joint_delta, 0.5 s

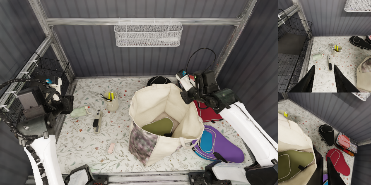R joints 22 73 81 -48 6 -17, 344 -179 305, 74 21 -64, 47 -84 27, 11. L joints 23 55 80 -57 20 13, 264 357 359, 86 0 -52, 0 -100 0, 45. Camera -137 53 865, 64 -2 -77, -2 -100 0

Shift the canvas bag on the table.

R500502503486503497489 L500500500500500500501
